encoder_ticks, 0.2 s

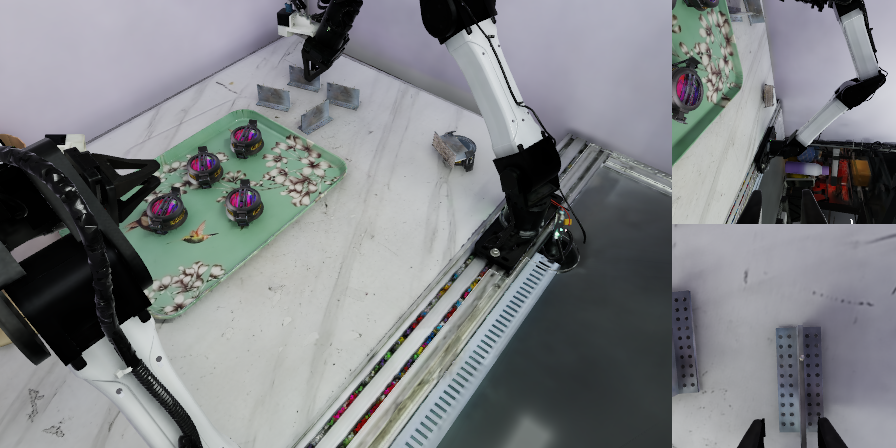R joints -15 138 116 -49 -15 -27, 541 -385 44, 38 16 -91, 29 -96 -5, 30. L joints -4 119 95 -73 78 12, 370 116 196, -9 -97 -21, -12 -20 97, 18. Camera -127 331 648, 43 -51 -75, -76 -65 1
1882,3614,3373,1494,1880,1735,30,2007,3398,3126,1218,2933,2186,18

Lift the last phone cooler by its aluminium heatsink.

1877,3536,3396,1438,1883,1752,30,2007,3398,3126,1218,2933,2186,18
